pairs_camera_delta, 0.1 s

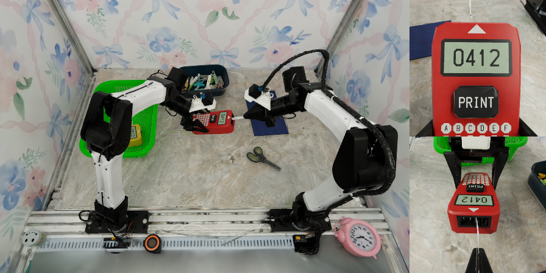R 148 -72 813, -81 20 56, 15 -84 52, 0. L 8 -54 874, 78 46 44, -18 82 -54, 71. Camera 842, 1 -53 -84

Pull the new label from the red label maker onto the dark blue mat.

R: position x=+34 y=-3 z=-9 rotation rx=+0.0 ry=+0.8 rz=+0.3 | L: position x=-3 y=+2 z=+2 rotation rx=-0.5 ry=-1.2 rz=-0.2 grip=-11
